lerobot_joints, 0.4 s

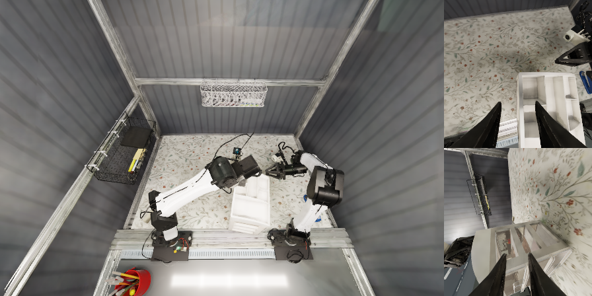R joints -14 107 73 -84 -69 -30, 300 -214 165, 4 95 -31, -2 -31 -95, 31. L joints -68 102 121 -86 -26 -51, 211 -11 304, 53 -15 -83, -22 -98 4, 54. Camera -106 47 894, 63 0 -78, 0 -100 0
{"right_j1.pos": -14.1, "right_j2.pos": 107.5, "right_j3.pos": 73.5, "right_j4.pos": -84.4, "right_j5.pos": -68.5, "right_j6.pos": -29.9, "right_grip.pos": 32, "left_j1.pos": -67.9, "left_j2.pos": 101.5, "left_j3.pos": 121.0, "left_j4.pos": -86.4, "left_j5.pos": -26.0, "left_j6.pos": -50.6, "left_grip.pos": 56}

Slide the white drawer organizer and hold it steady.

{"right_j1.pos": -14.1, "right_j2.pos": 107.6, "right_j3.pos": 73.5, "right_j4.pos": -84.9, "right_j5.pos": -68.8, "right_j6.pos": -30.1, "right_grip.pos": 31, "left_j1.pos": -68.8, "left_j2.pos": 103.2, "left_j3.pos": 122.9, "left_j4.pos": -89.2, "left_j5.pos": -28.3, "left_j6.pos": -51.9, "left_grip.pos": 55}
